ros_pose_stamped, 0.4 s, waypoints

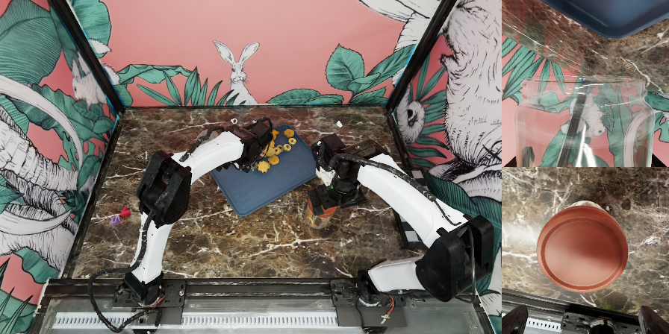R 200 -209 150, -1 0 -100, 25 -97 0, 93. L 421 139 147, 58 62 -52, -81 51 -29, 82. Camera -139 8 871, 55 1 -83, 0 -100 -2
right_pose: {position: {x: 0.1996, y: -0.2086, z: 0.1498}, orientation: {x: -0.992, y: -0.124, z: 0.005, w: 0.002}}
right_gripper: {position: 0.0926}
left_pose: {position: {x: 0.4214, y: 0.1386, z: 0.1467}, orientation: {x: -0.479, y: 0.729, z: 0.114, w: 0.475}}
left_gripper: {position: 0.0823}

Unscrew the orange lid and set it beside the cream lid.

right_pose: {position: {x: 0.2211, y: -0.2020, z: 0.1078}, orientation: {x: -0.992, y: -0.125, z: 0.008, w: 0.002}}
right_gripper: {position: 0.0934}
left_pose: {position: {x: 0.4332, y: 0.1515, z: 0.1395}, orientation: {x: -0.559, y: 0.698, z: 0.003, w: 0.447}}
left_gripper: {position: 0.0415}
